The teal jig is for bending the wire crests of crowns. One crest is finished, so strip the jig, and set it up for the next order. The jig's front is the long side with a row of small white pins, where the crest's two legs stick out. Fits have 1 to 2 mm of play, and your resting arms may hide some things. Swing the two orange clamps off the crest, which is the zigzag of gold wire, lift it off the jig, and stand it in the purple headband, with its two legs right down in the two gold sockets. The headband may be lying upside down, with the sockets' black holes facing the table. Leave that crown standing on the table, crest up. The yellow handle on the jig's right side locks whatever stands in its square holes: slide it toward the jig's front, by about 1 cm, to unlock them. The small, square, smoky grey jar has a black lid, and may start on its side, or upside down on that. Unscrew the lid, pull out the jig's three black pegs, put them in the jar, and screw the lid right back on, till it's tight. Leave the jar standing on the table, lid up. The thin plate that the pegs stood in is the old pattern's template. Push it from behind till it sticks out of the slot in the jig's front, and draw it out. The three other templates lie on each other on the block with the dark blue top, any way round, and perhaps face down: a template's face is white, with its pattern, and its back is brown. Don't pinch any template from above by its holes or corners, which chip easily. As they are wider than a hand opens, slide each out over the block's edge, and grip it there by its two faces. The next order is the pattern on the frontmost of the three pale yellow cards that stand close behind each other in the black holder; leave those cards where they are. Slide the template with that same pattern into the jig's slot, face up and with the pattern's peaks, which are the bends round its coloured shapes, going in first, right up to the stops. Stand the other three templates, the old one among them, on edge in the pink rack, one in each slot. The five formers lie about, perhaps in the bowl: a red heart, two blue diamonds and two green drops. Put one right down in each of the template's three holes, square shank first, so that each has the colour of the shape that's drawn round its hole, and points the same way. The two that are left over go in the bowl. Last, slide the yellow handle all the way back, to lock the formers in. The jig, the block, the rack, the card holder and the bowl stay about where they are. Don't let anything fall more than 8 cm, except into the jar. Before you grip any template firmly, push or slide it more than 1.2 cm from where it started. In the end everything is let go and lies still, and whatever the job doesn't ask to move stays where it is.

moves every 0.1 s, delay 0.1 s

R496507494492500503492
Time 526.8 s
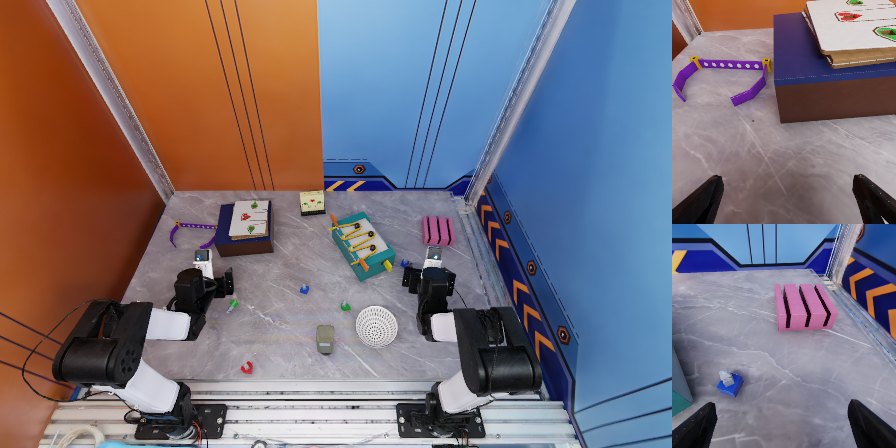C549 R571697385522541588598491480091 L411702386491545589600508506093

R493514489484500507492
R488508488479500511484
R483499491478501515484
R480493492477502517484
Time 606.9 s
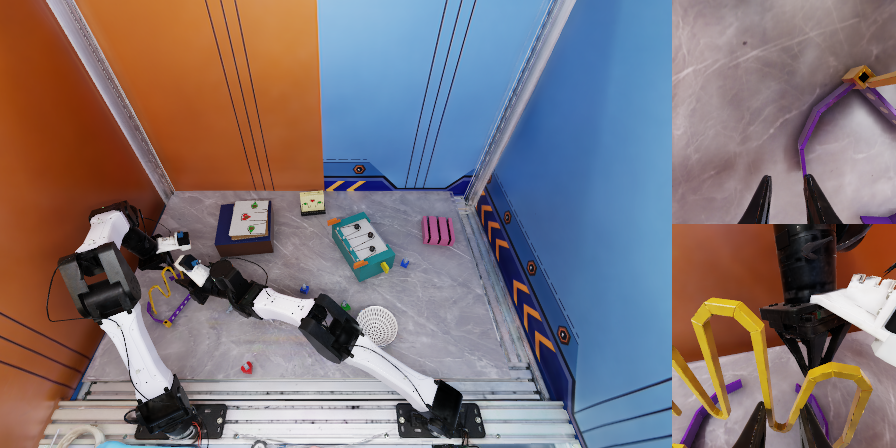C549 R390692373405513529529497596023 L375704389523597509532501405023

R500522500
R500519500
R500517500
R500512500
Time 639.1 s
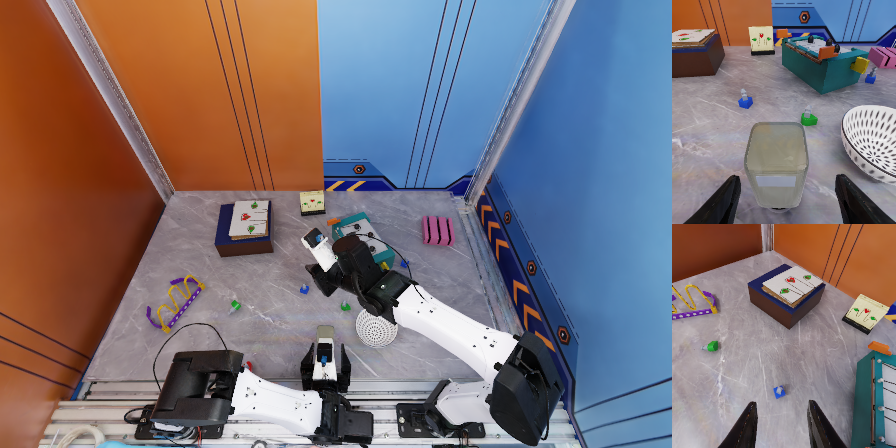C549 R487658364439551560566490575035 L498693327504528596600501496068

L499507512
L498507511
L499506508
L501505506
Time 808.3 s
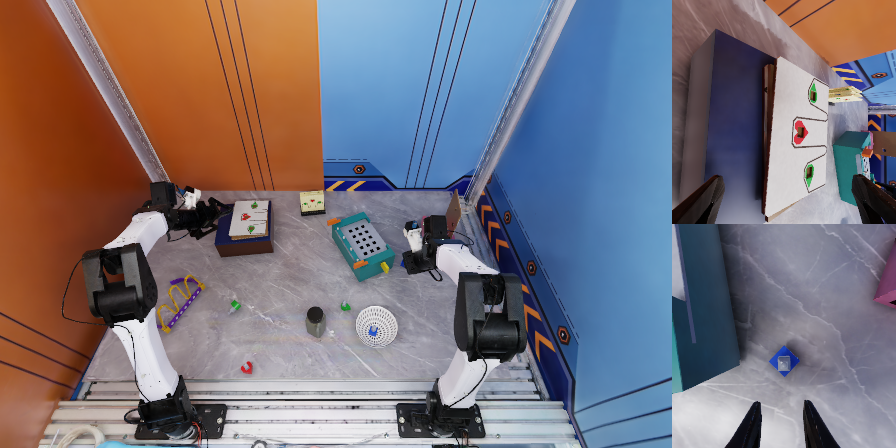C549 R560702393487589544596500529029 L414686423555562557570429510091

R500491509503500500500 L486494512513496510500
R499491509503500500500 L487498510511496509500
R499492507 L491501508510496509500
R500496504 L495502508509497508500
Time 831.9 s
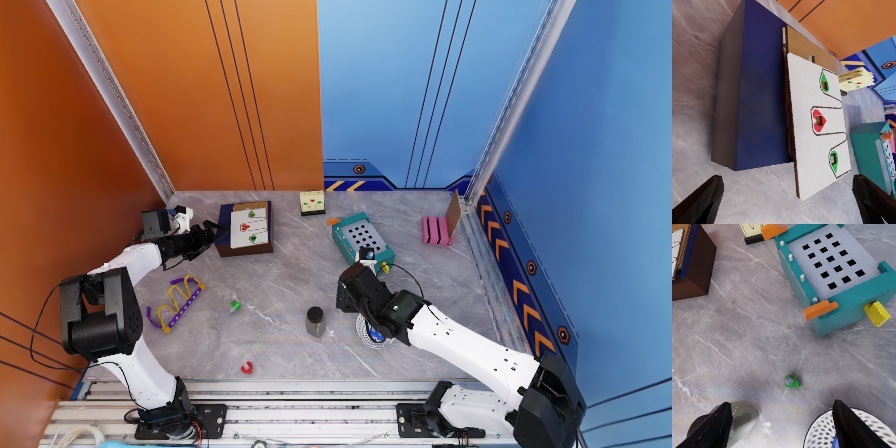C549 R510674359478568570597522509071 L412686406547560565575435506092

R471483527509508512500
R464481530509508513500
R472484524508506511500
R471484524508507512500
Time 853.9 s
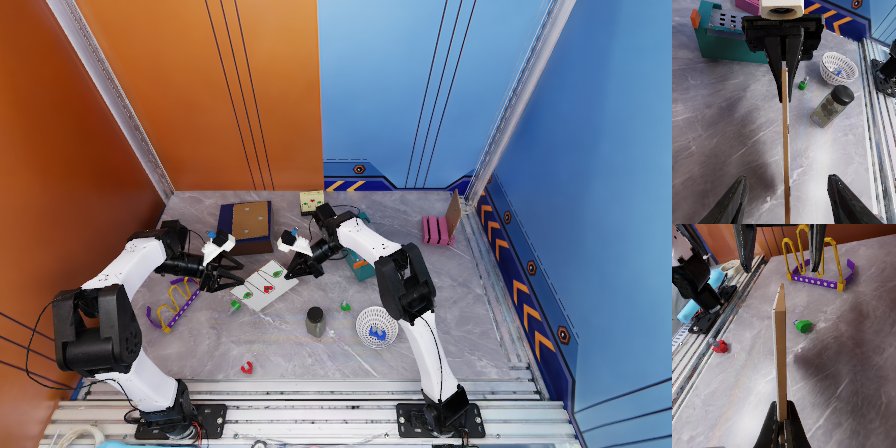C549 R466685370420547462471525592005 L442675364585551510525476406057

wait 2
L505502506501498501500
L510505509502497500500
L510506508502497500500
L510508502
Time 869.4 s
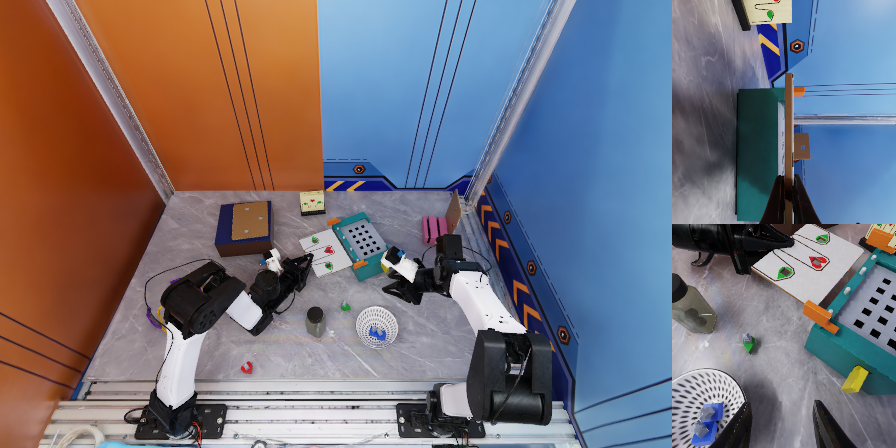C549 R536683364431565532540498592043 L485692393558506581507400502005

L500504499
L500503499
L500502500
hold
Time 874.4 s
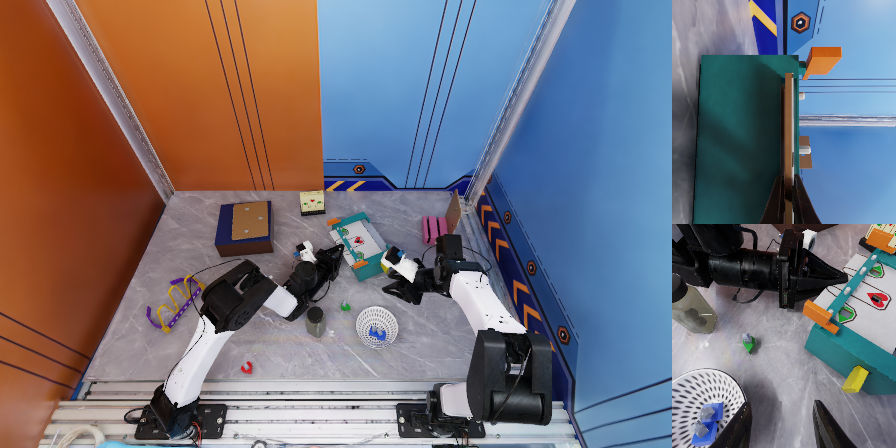C549 R536683364431565532540498592043 L508695405558501582502400500005

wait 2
R501500504493504496492 L500501500500501500536
R502501508487508492492 L500501500500501500536
R501496521483512487484 L500497500501500499524
R500493532482514482484 L499493500503500498500
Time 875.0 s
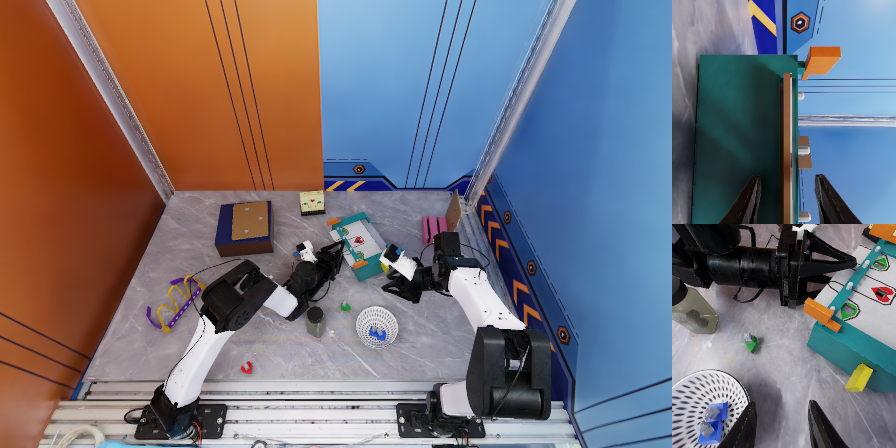C549 R535683366435570528543504590031 L508694405558500582501400499040

R497492538483515479484 L495497493502501499500
R496495539483516478486 L492500485501502500500
R500499528486515481488 L491503483
R499502527489516480491 L485506482497503503500
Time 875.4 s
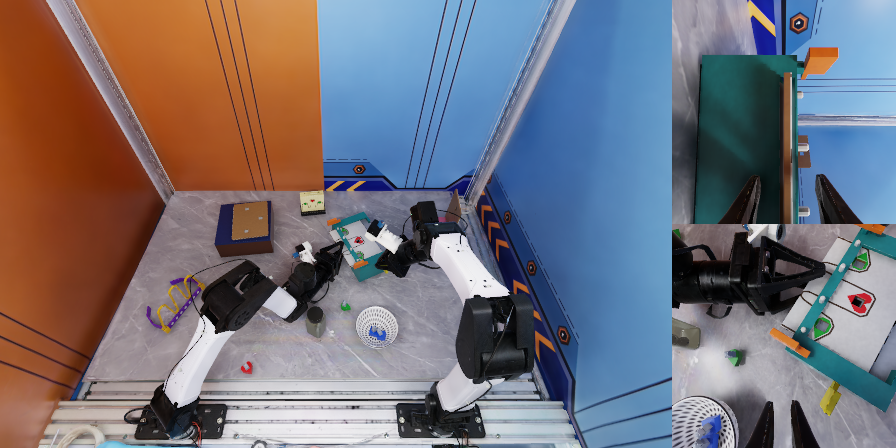C549 R529679379449583522552509585006 L506697402558502582503400501040

R496502527490516478494 L482499485496503503500
R496500525493513481500 L484494488497503502500
R492501527496514481500 L475493493493503505500
R492504526497516479500 L464492500490502507500
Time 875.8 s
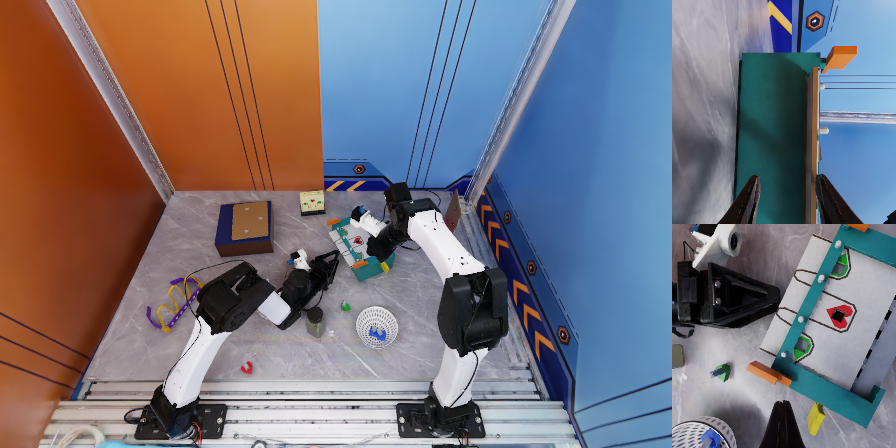C549 R524679387464591519560507579000 L503700398559509580507400506040

R496502524499514482500 L468489502492501506500
R492504522501513483500 L467482501492500505500
R493504519502514483500 L468485495490501506500
R490503524504514482500 L463487491488501507500
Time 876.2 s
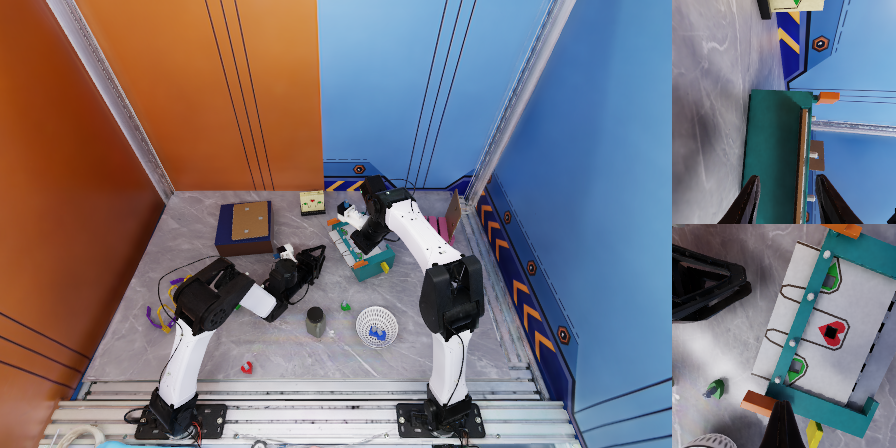C549 R517680394481596521569498572000 L490696400557520580513402516040

R481505524506512484500 L462481491489500507500
R476507522507510485500 L461481491489499507500
R474507522508510487500 L463484487488500507500
R485503518508508489500 L474493486490501506500
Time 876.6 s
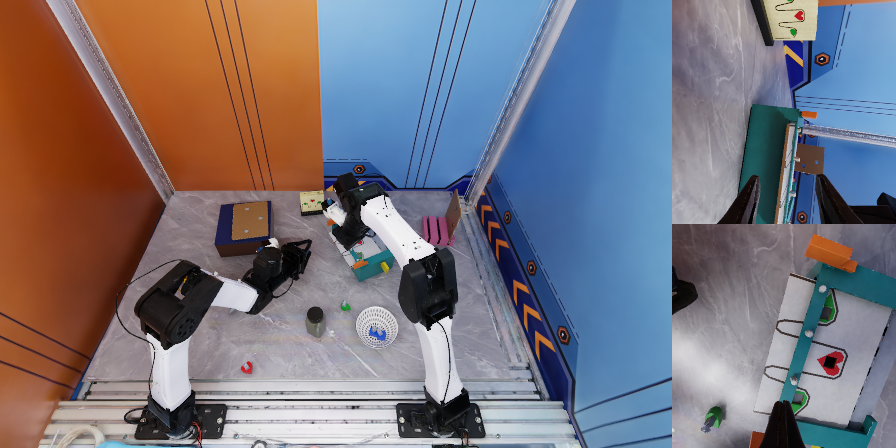C549 R507683399490597524572490569000 L480688401554527580515404522040

R485506515508507491500 L474493483489500507500
R482509513508506491500 L471492480488500508500
R482508515509505493500 L472490480489500507500
R490514511506504493500 L469483479489498507500
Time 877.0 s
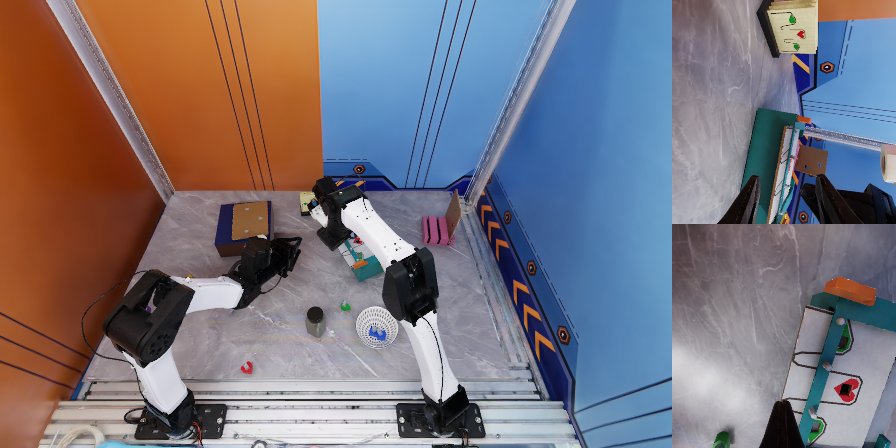C549 R499687401496596528573483567000 L473682398551535579519406529040

R501516507504504494500 L470484475487498508500
R506511509505504495500 L477491477488499507500
R508508510505504495500 L481481477490499506500
R507501511506504496500 L485474477492498505500
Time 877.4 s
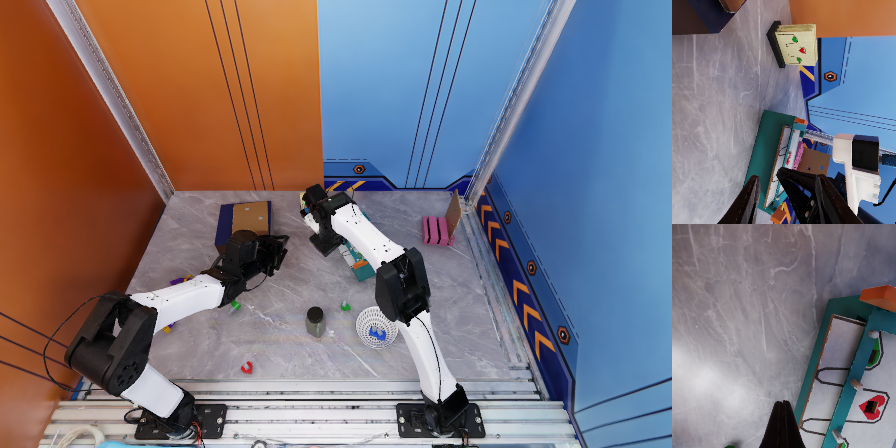C549 R497692399499596526572482567000 L466676393547545576523411538040

R505497512506504497500 L487475479493499504500
R505497511506503497500 L491471479496499503500
R506497510505503497500 L494475480497499503500
R505497509505502497500 L495478481497499503500
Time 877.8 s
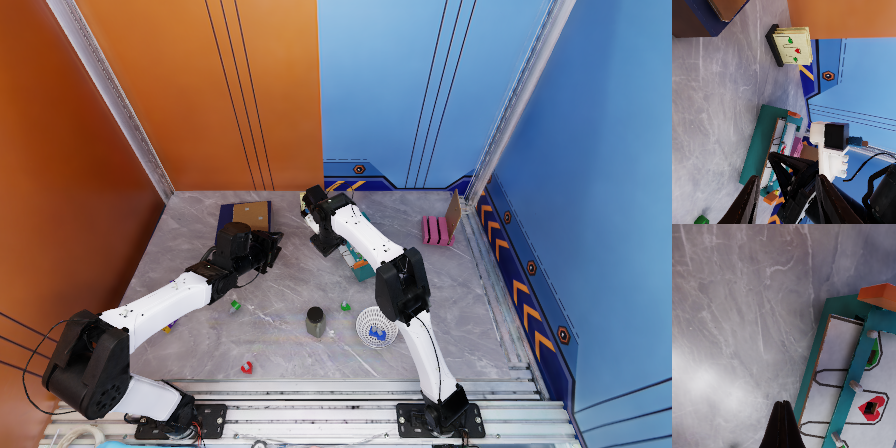C549 R498691401501596530573479565000 L464667389545549575526413542040

R504498506503502498500 L497477482
R502499504 L496480486
R501500502 L497484487
L498487488
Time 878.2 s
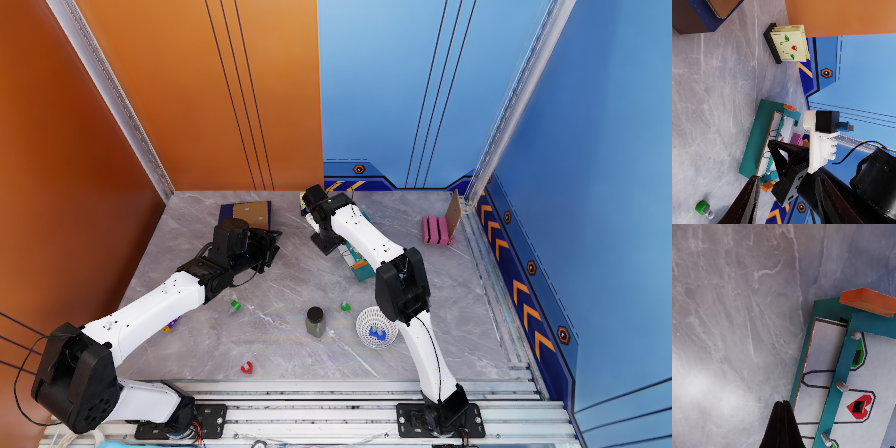C549 R499691402503595532573477564000 L464663386544550574527414543040

L499487488
L499484489
L499483489
L499482490
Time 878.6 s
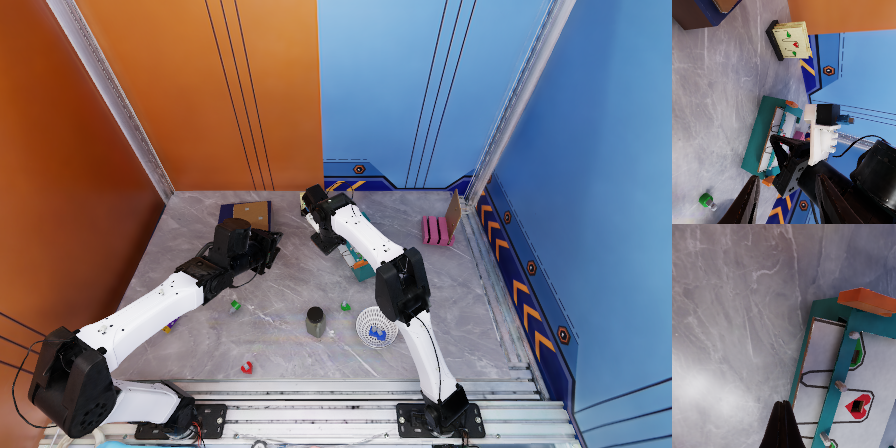C549 R499691402503595532573477564000 L465661384544552573528414543040

L499484490
L497487492
L496489494
L496490495
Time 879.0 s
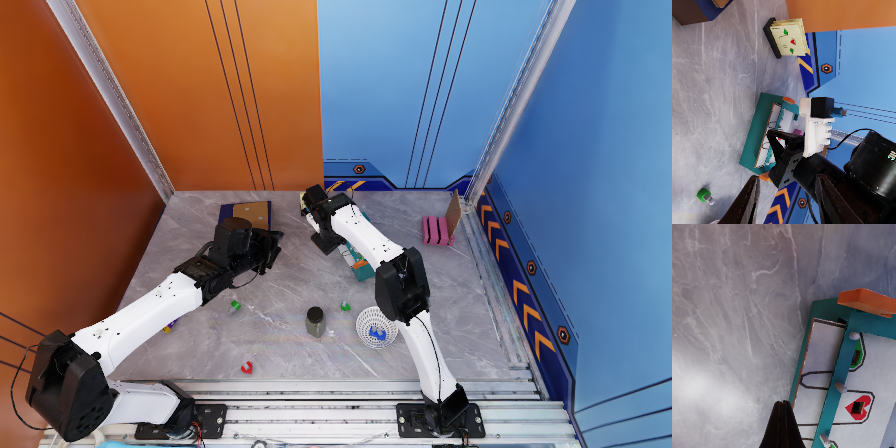C549 R499691402503595532573477564000 L466660383544552573528415544040

L496490495
L496489495
L497490496
L498493498
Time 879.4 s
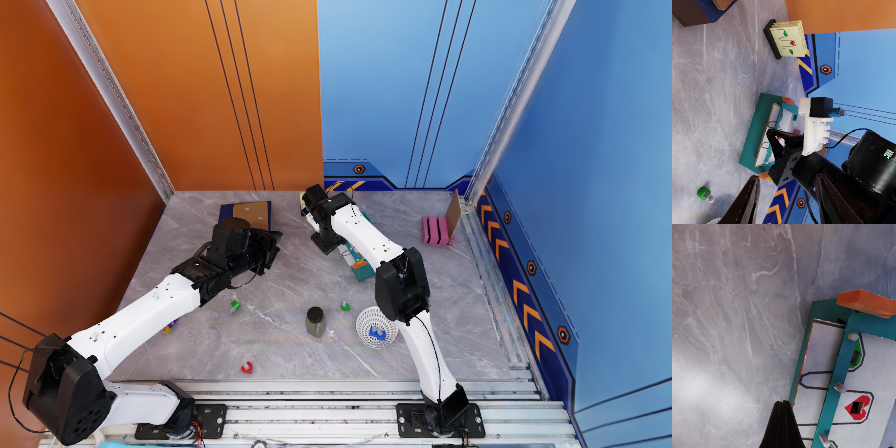C549 R499691402503595532573476564000 L465657382544551574527414543040

hold
L500502499
L500502500
hold
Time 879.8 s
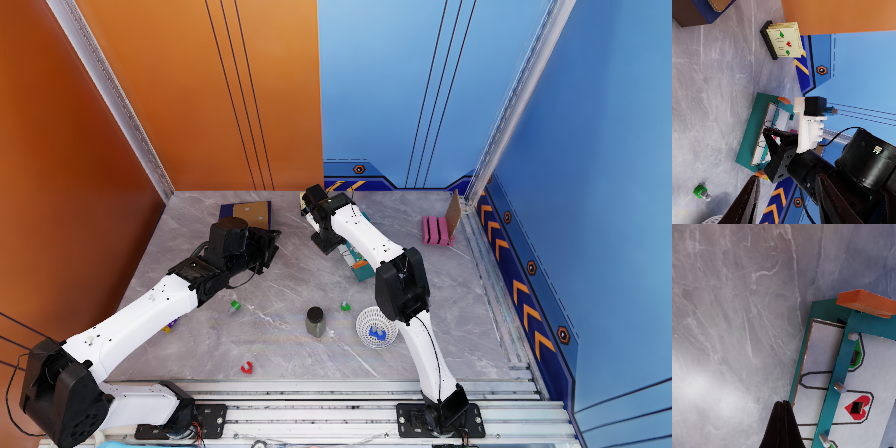C549 R499691402503595532573477564000 L465657382544551574526414543040

hold
R500506502
R500510503501500500500
R500514505
R501514503501500500500
R502514501
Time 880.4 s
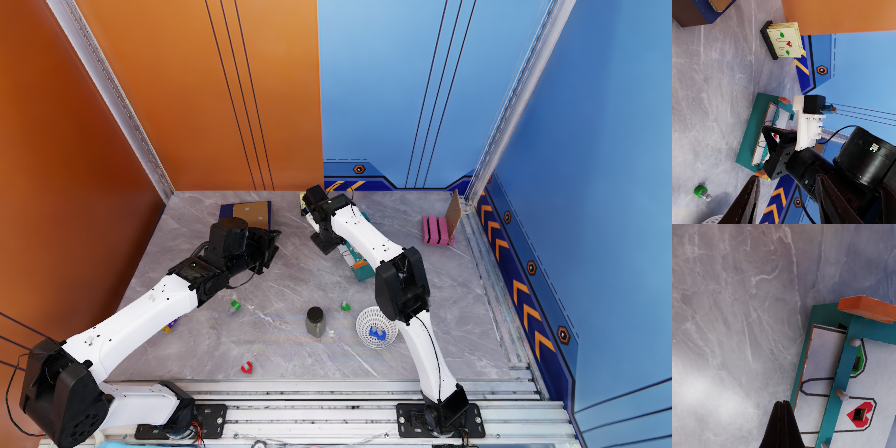C549 R498693403502594533574477563000 L465657382544551574526414543040

R503514499
R503512499
R503510498500500499500
R503507499
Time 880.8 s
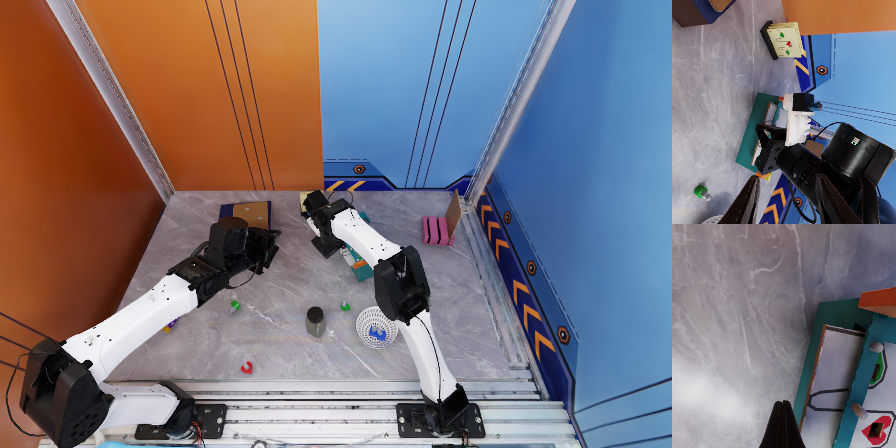C549 R499698403502595532574477563000 L465657382544551574526414543040

R503504499
R503502498
R503500499
R502499499
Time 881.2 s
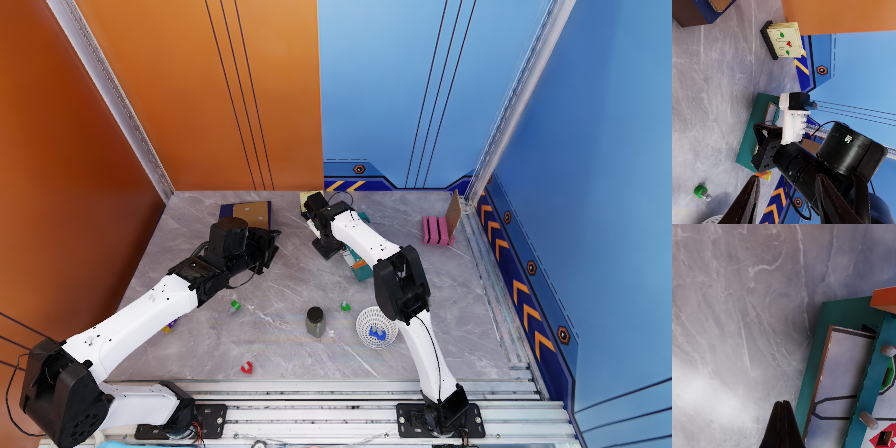C549 R499699403502595532574477563000 L465657382544551574526414543040

R503499498
R503499498
R503498498
R502495499
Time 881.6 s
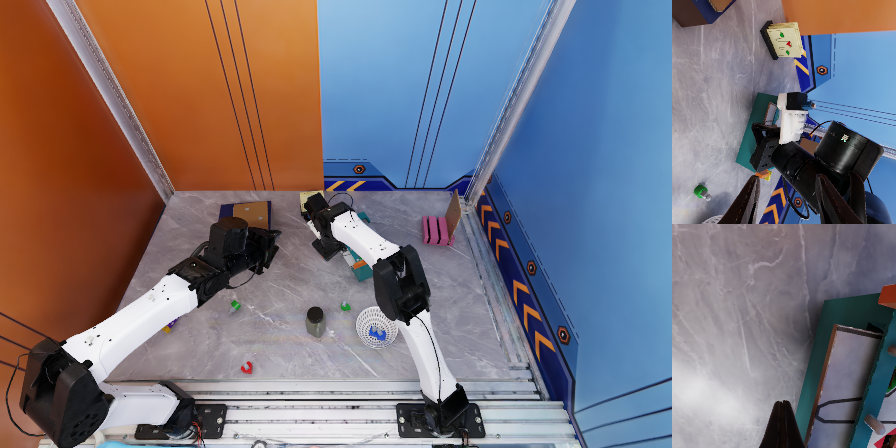C549 R499700402503595531574477564000 L465657382544551574526414543040

R501493500
R500493501
R500492501
R500492501
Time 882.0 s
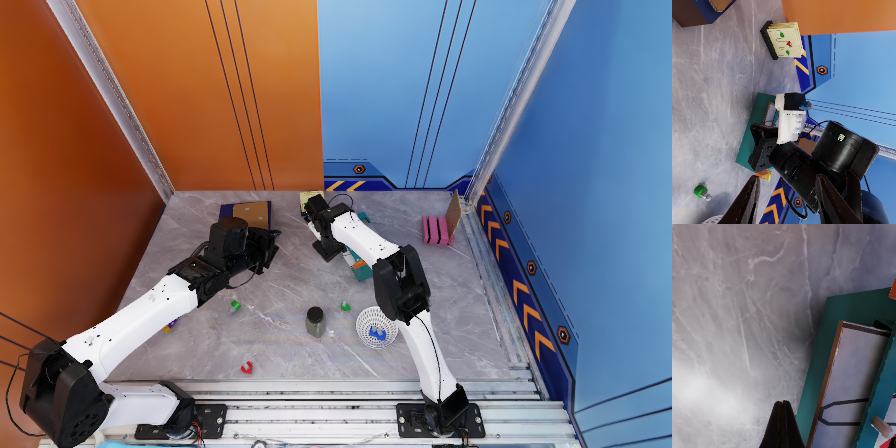C549 R499700402503595531574477563000 L465657382544551574526414543040

R500493501
R500496501
hold
hold
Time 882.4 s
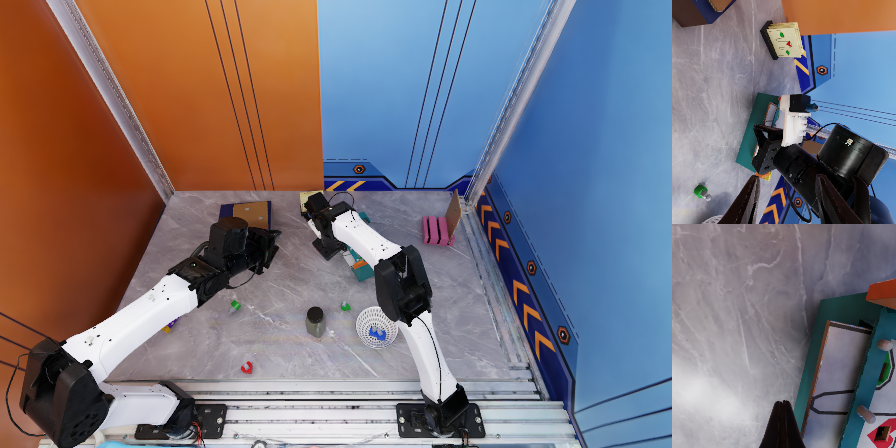C549 R499698403503595532574476563000 L465657382544551574526414543040

hold
R504501503499499500500
R509501505
R512501507
R512501506
R509501504
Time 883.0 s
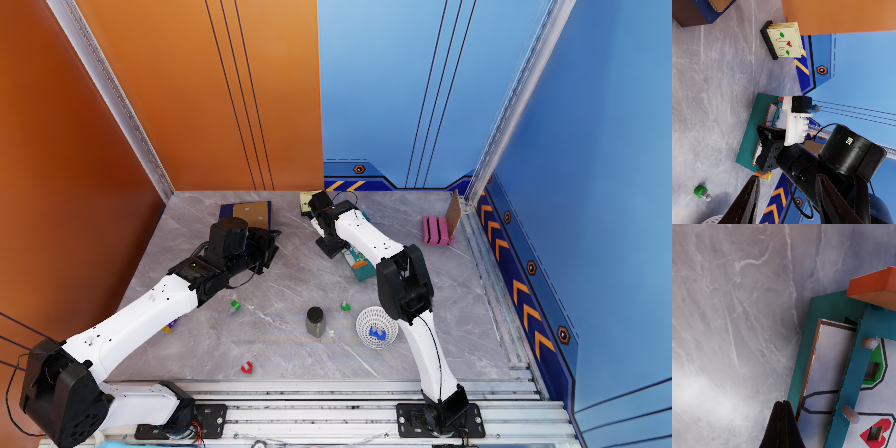C549 R503698405504595532574476563000 L465657382544551574526414543040

R505501502
R504501501
R505501501
R507502501
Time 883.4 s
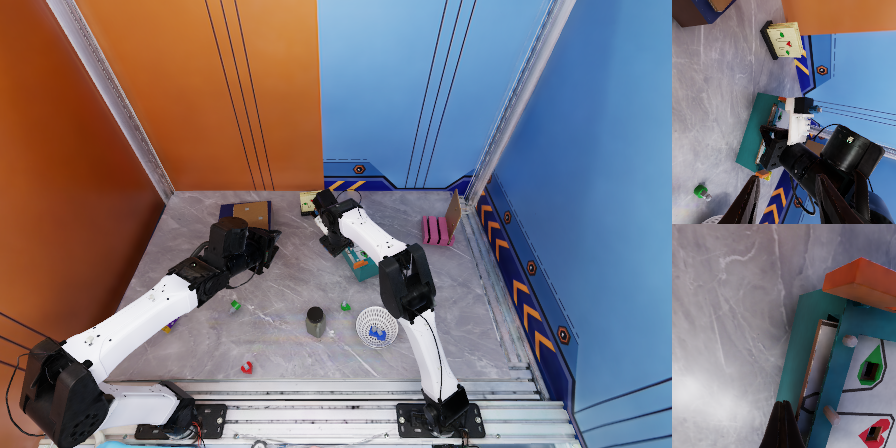C549 R505698406504594533573475563000 L465657382544551574526414543040

R508501502
R505501501
R504501501
R504501501
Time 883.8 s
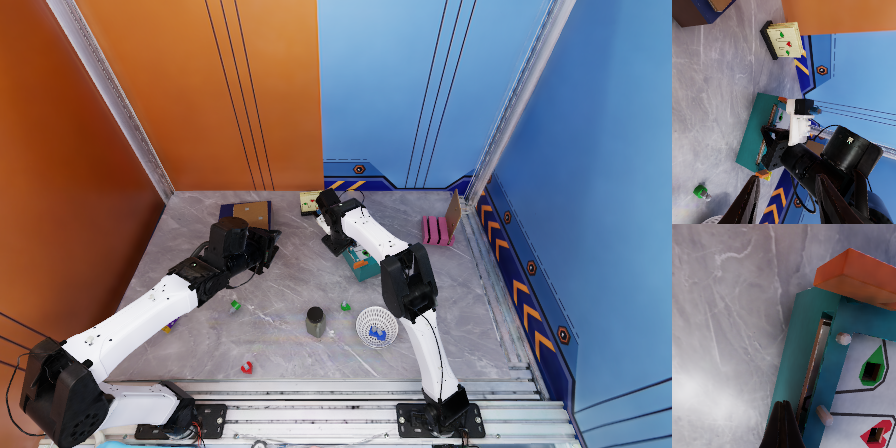C549 R506698406503595532573476564000 L465657382544551574526414543040

R504501501
R504501501
R504501501
R504501501
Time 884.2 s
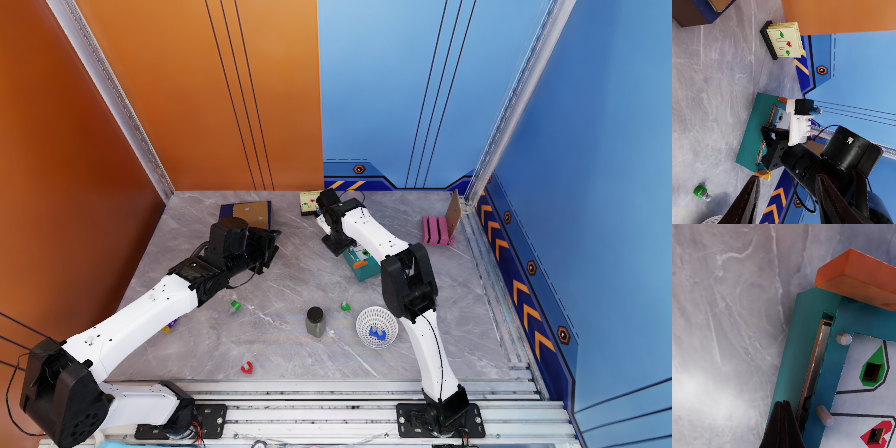C549 R506698406502595532573477564000 L465657382544551574526414543040

R504501501
R504501501
R504501501
R504501501
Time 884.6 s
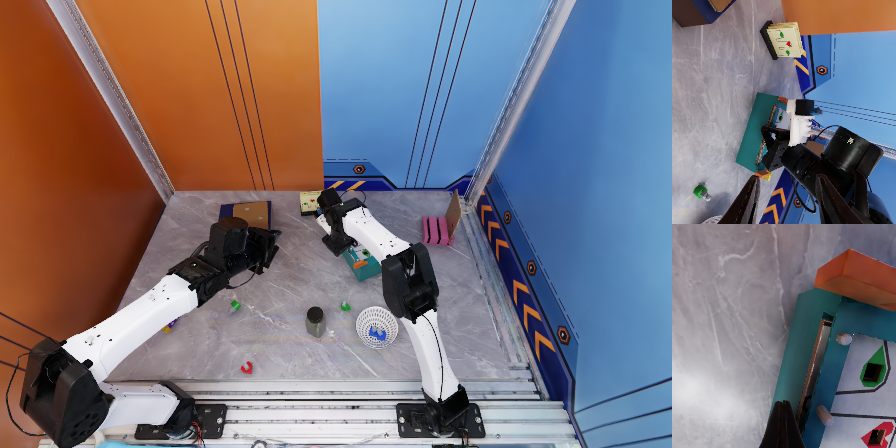C549 R506698406501595532573478565000 L465657382544551574526414543040

R504501501
R503501501
R503494491497501496500 L495508502498503508540
R503486482494501494500 L490515505497505516540
R496474489497501497500 L488518508495507521532
R486465499502500501500 L486513511496506523513
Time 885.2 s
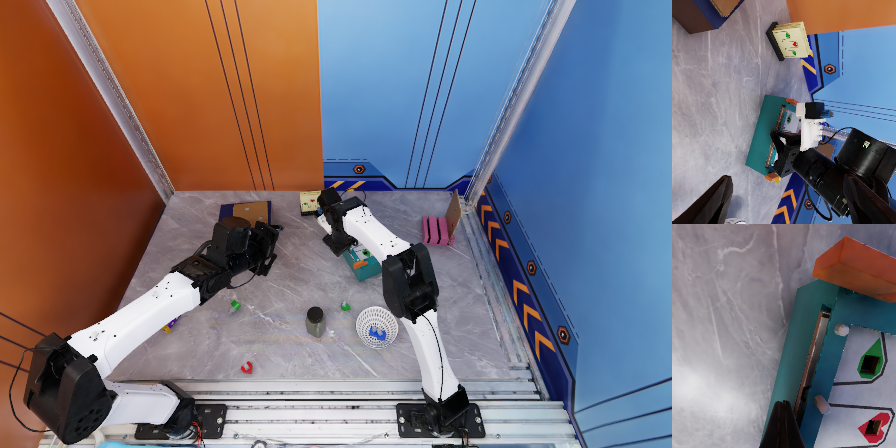C549 R507695404504595530573477565000 L464662383541557571538418544085

R481470504504500503500 L488507509497506520507
R479475496504498507500 L486508511496506522500
R479480488503497509500 L483511514495505525500
R483478475503496512500 L481513517495505527500
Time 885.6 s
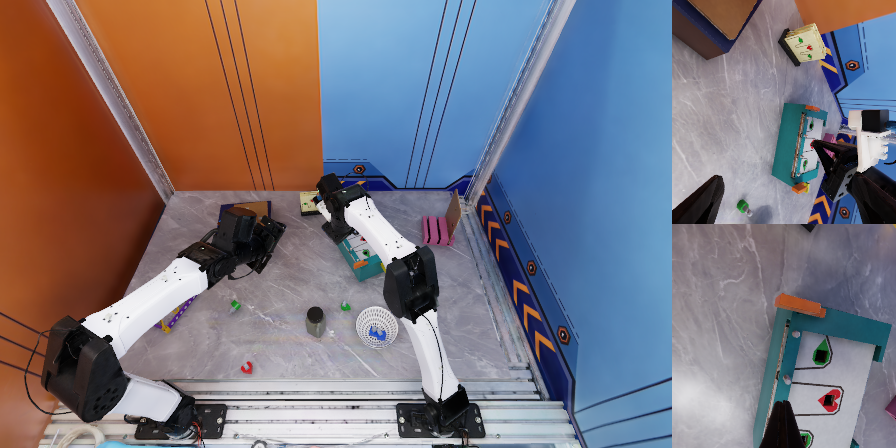C549 R507685407502593536574474562000 L463664388534566567556429542091

R484465470505495515500 L480514515495505528500
R482465474506495516500 L481511509495504523500
R481464476507495516500 L481509509495503521500
R483471474505495515500 L481507509496503521500
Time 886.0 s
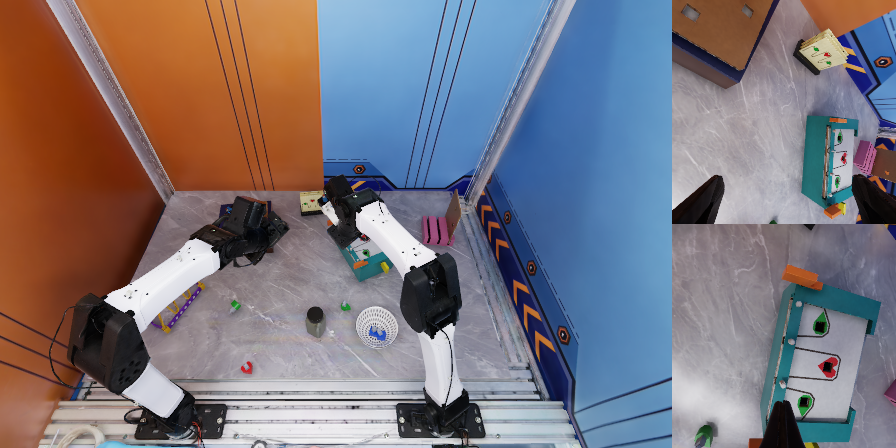C549 R509675398494591542575477562000 L460669393523575563572444540091

R487476469503495514500 L482507511496503521500
R488472468504495515500 L481509512495503523500
R489467469506495516500 L480510512495503524500
R488470474506495515500 L480508510495503522500
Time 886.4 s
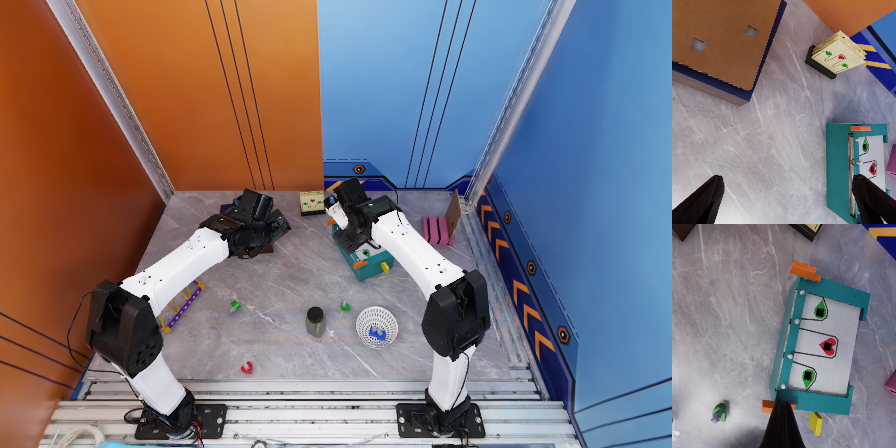C549 R512667388486588545575480563000 L458671398512579560583459537091

R486474478505495514500 L480509510495504524500
R484479481504495513500 L481509512494504526500
R482489487501495510500 L480510515494505528500
R481494493500496509500 L479512514494505530500
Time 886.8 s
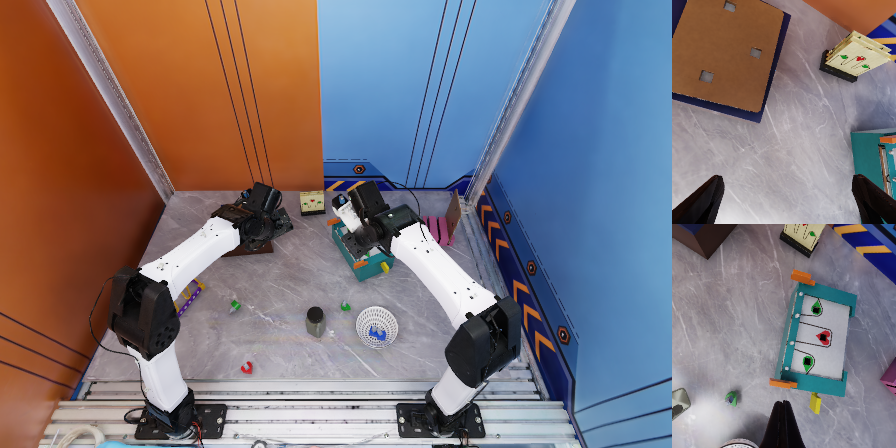C549 R515659382479584550576482563000 L456675404499582557592478533091

R480498498499496507500 L477512512493505530500
R480500498499496507500 L477510512493505531500
R480500498499496506500 L477508514494505531500
R481500498499496506500 L477509513494505531500
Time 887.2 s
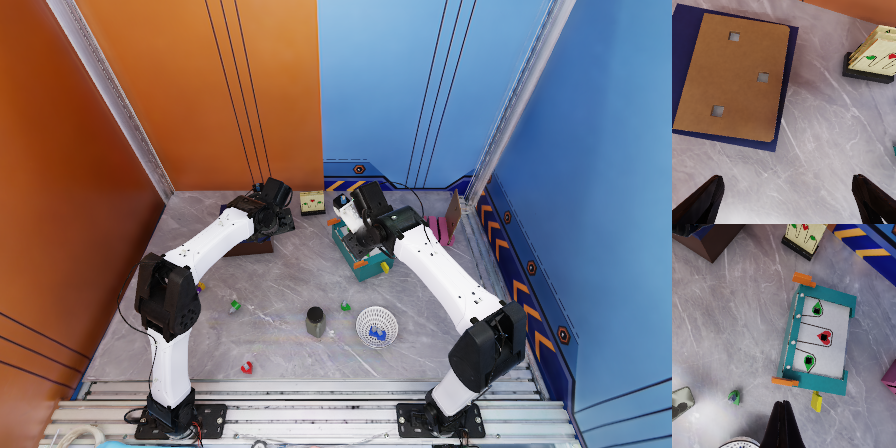C549 R514659382477583550576483563000 L453679411483582555596503526091

R483500498499497505500 L476509512494505532500
R487500499499498504500 L477508513493505532500
R491501499 L479507513494505532500
R495502501 L480506514494505532500
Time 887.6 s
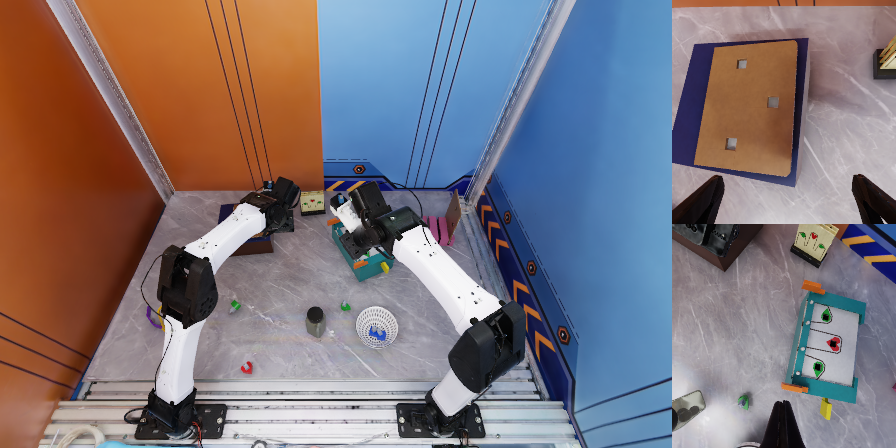C549 R511658381472582549575487564000 L449684418466577554594528519091

R498502502 L481507512494505531500
R499502502 L482507513494504530500
R500502501 L483505512495503527500
L484504510495503525500
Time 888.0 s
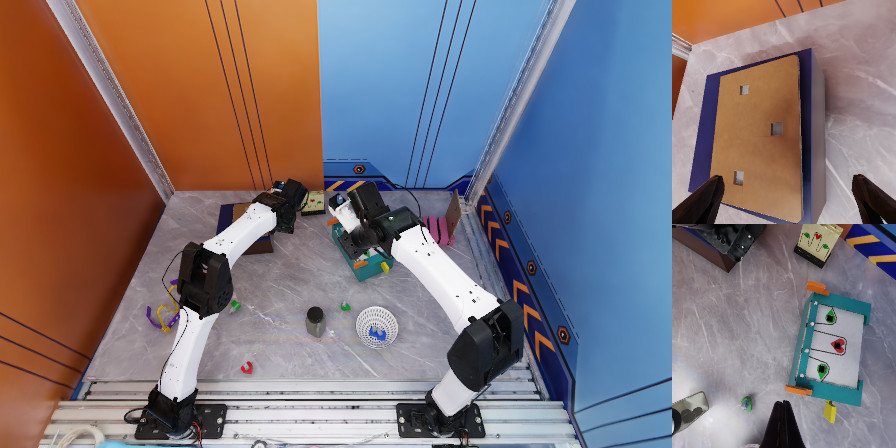C549 R510659381472583549575488565000 L446689425452569554586550511091

R500498501 L484504509496502521500
R501498501 L485503508498500518500
R501498501 L486502507499499515500
R501498501 L488502503499498511500
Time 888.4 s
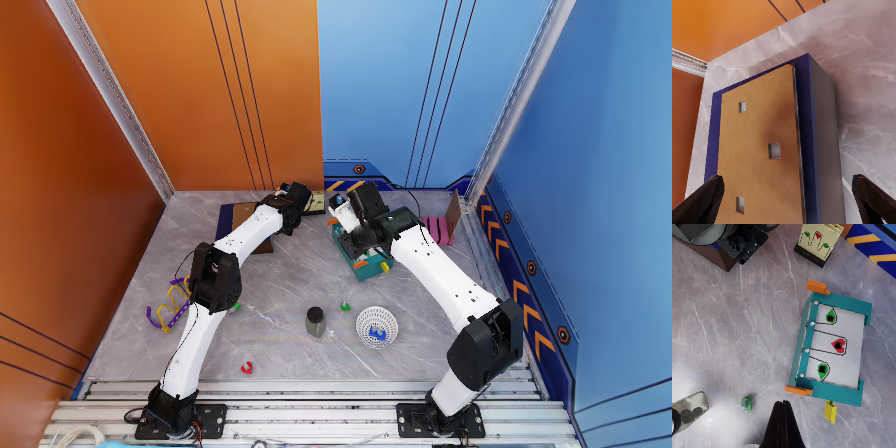C549 R510659381472583549575488565000 L445693428445563554578563506091

R501498501 L489502499499498509500
L491502497500498507500
L491503497500497507500
L490507495498497507500
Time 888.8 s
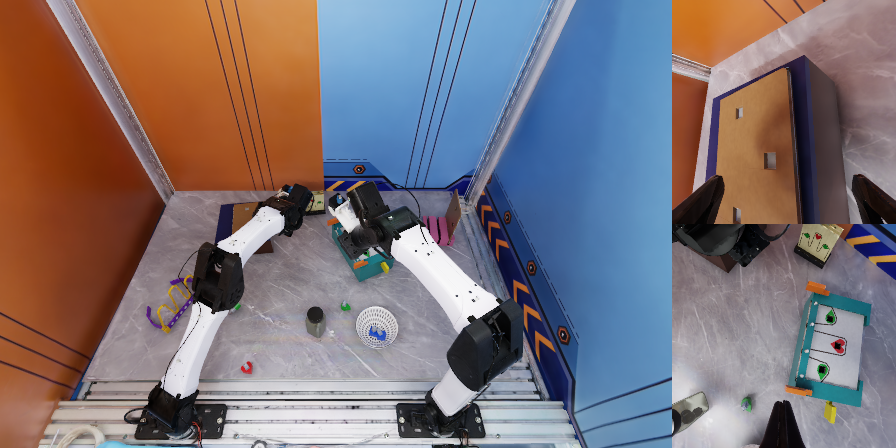C549 R510659381472582549575488564000 L445694429444562555576565505091

L490507494498497506500
L491507494498497506500
L491506494498497506500
L491504494498497506500
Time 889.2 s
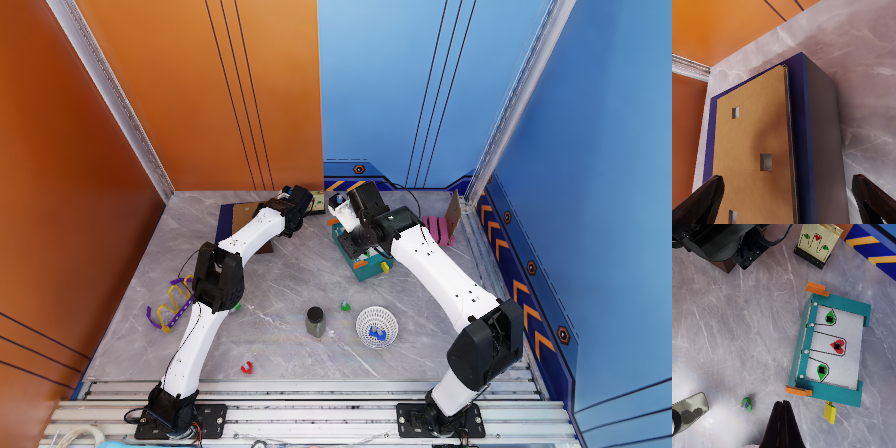C549 R510659381471582549575488564000 L444695429444562555576565505091

L490504494498497506500
L490504494498497506500
L490504494498497506500
L492504494498497505500
L494504494498498504500
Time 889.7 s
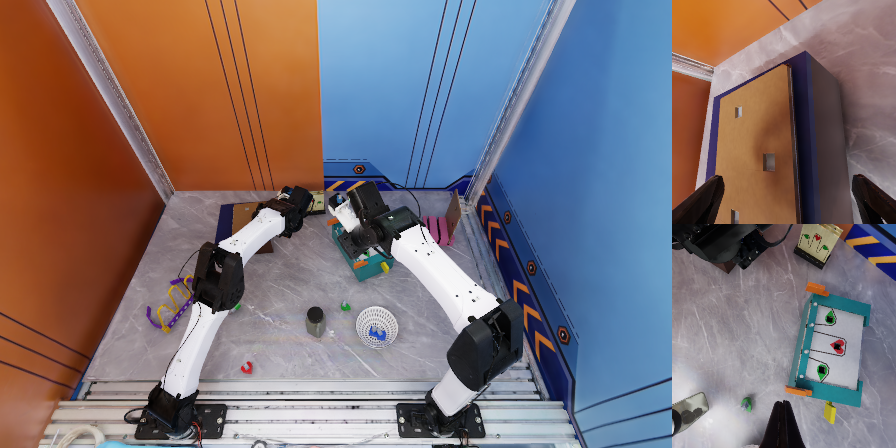C549 R510659381471582549575488564000 L443695429441560554574567506091

L496503495498499502500
L498501497
L499498499
L500497500
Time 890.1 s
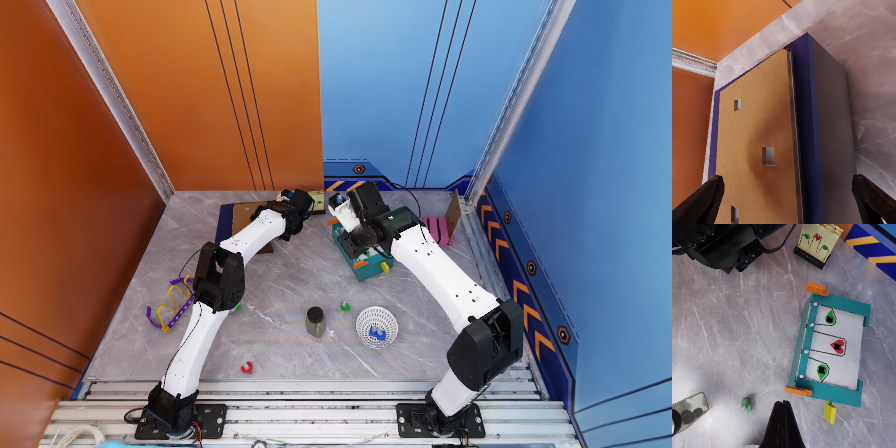C549 R510659381471582549575488564000 L442696428439560552572569505091

L501497501
L500497501
L501497501
L501497501
L501497501
L501497501
L501497501
L503503502502500499500
L505507503
L506509503
L504512502
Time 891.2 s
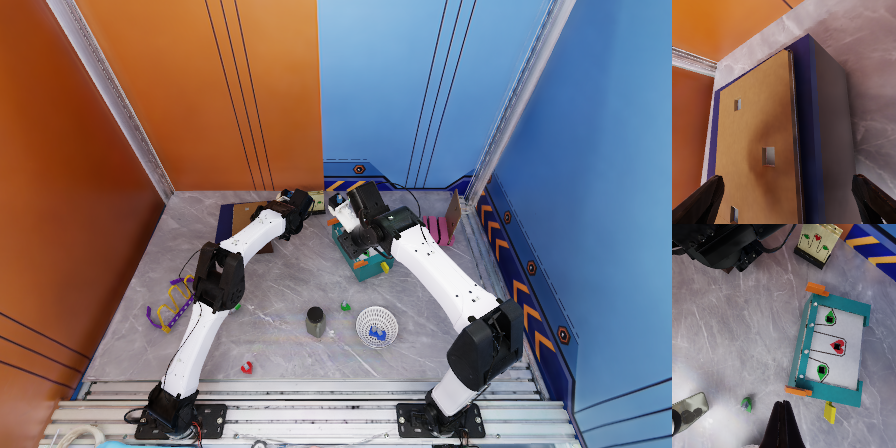C549 R510659381471582549575488565000 L442696428439559553573569506091

L502516501
L501519500499501501500
L501518499
L501515499
